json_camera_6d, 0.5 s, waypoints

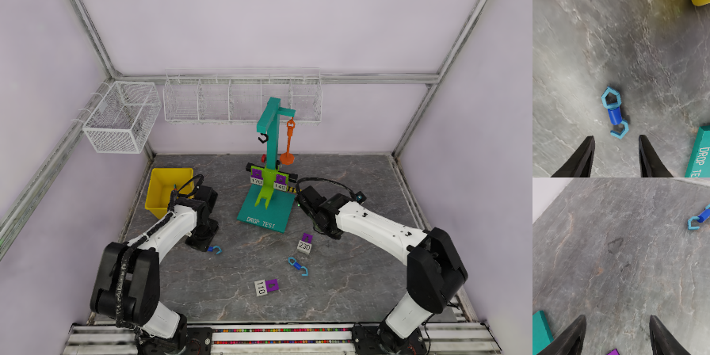R 242 130 856, 47 6 88, 56 75 -35, 57. L -204 217 865, -5 54 84, 36 -77 53, 42. Camera 877, 1 -63 -77
{"right": {"position": [0.242, 0.130, 0.856], "rotation": [0.684, -0.654, -0.324, 0.555, 0.754, -0.351], "gripper": 0.057}, "left": {"position": [-0.204, 0.217, 0.865], "rotation": [-0.932, -0.328, 0.152, 0.358, -0.772, 0.526], "gripper": 0.042}}

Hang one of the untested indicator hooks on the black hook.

{"right": {"position": [0.391, 0.161, 0.888], "rotation": [0.953, -0.196, -0.229, 0.036, 0.828, -0.559], "gripper": 0.058}, "left": {"position": [-0.200, 0.226, 0.873], "rotation": [-0.979, -0.181, 0.094, 0.200, -0.760, 0.619], "gripper": 0.042}}
